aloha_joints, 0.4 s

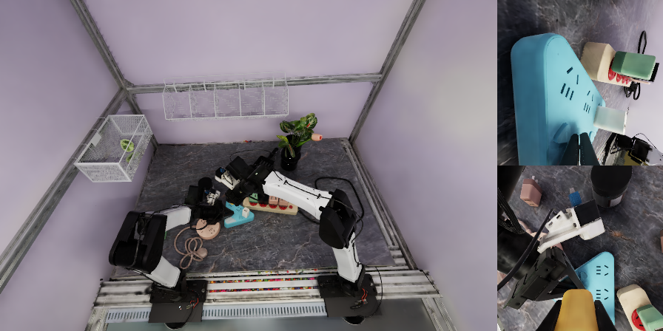R joints 51 117 105 -47 -11 1, 303 111 153, 18 50 -85, 80 -57 -17, 27. L joints -11 92 36 -5 47 -38, 282 122 52, 19 -79 -59, 14 -57 81, 0. Camera -111 26 876, 62 1 -78, -3 -100 -3
[-0.183, 1.603, 0.636, -0.081, 0.819, -0.659, 0.00, 0.883, 2.045, 1.828, -0.826, -0.184, 0.013, 0.29]

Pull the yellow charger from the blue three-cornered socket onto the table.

[-0.184, 1.563, 0.646, -0.095, 0.824, -0.663, 0.00, 0.945, 1.791, 1.446, -0.547, -0.185, 0.029, 0.00]
